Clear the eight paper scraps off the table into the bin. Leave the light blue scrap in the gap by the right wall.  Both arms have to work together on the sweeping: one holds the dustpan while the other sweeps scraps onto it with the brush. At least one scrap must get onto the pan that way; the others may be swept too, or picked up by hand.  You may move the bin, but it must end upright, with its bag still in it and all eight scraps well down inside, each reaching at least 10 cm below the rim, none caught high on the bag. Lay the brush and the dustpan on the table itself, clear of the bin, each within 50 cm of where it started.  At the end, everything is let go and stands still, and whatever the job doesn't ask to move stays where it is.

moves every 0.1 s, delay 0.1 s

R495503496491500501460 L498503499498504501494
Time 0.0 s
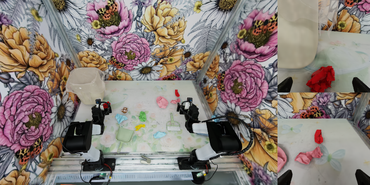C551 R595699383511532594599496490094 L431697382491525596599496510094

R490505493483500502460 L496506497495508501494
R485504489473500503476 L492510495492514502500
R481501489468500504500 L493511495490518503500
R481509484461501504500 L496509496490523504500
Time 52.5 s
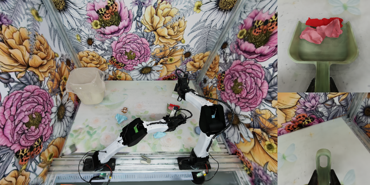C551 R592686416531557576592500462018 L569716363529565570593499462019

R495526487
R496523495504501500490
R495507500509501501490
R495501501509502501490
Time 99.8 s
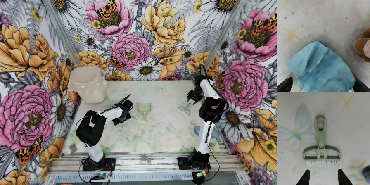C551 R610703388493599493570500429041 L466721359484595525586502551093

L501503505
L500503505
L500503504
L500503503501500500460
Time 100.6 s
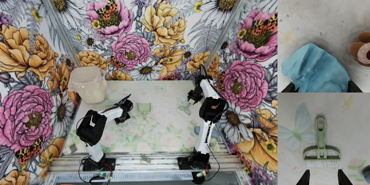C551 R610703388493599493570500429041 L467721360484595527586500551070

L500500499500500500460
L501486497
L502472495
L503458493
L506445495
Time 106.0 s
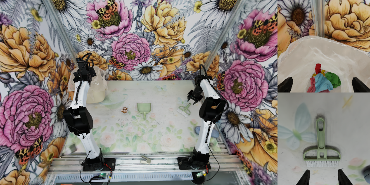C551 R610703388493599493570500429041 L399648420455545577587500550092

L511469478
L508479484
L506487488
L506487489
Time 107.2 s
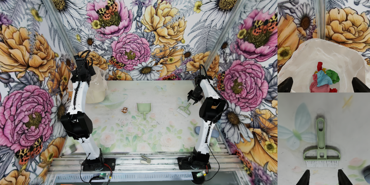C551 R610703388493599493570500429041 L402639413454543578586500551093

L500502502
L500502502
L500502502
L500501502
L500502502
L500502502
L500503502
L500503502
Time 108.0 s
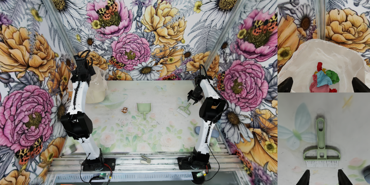C551 R610703388493599493570500429041 L402638413454543578586500551093

L500503502
L500503501
L500503502
L500503502
L500503501
L500503501
L500503501
L500503501
L500503501
L500502501
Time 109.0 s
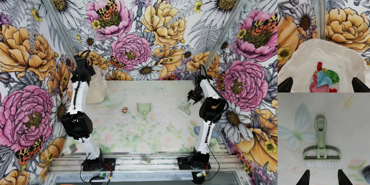C551 R610703388493599493570500429041 L402639413454543578586500551093

done
